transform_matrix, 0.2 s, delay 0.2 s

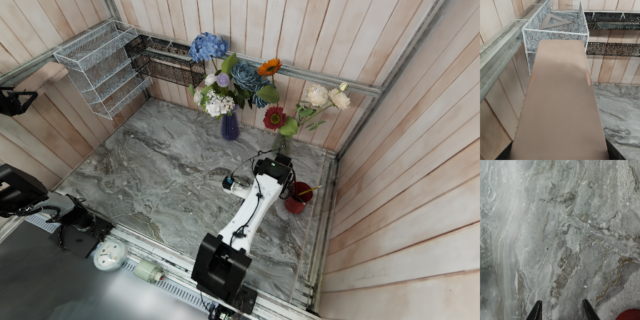R 240 -281 185, -1 34 -94, 100 -1 -2, 29. L 232 499 413, 96 7 -28, 7 -100 -1, 64. Camera -42 -363 860, 54 21 -82, 38 -93 1
right matrix: 0.012 1.000 -0.014 0.240 0.941 -0.006 0.339 -0.281 0.339 -0.017 -0.941 0.185; gripper: 0.029
left matrix: 0.285 0.067 0.956 0.232 0.009 -0.998 0.067 0.499 0.958 -0.010 -0.285 0.413; gripper: 0.064

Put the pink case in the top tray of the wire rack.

right matrix: 0.011 1.000 -0.014 0.240 0.941 -0.006 0.339 -0.281 0.339 -0.017 -0.941 0.185; gripper: 0.030
left matrix: 0.280 0.106 0.954 0.277 0.024 -0.994 0.104 0.505 0.960 -0.006 -0.281 0.411; gripper: 0.050
